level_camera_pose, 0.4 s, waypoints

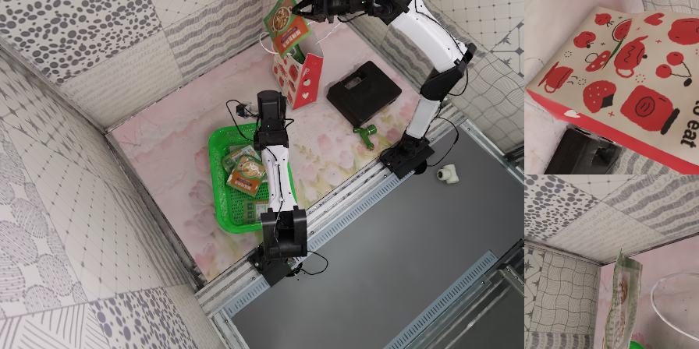R 100 614 665, -89 41 20, 46 78 42, 4. L 54 807 498, 16 55 82, 1 -83 56, 43. Camera 1033, 1 95 31, 100 -1 0
R525653416411541520546578542004 L513702374516555582501417556043

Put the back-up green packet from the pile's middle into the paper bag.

R532660428432557546573551545000 L508719361495592539520463591044
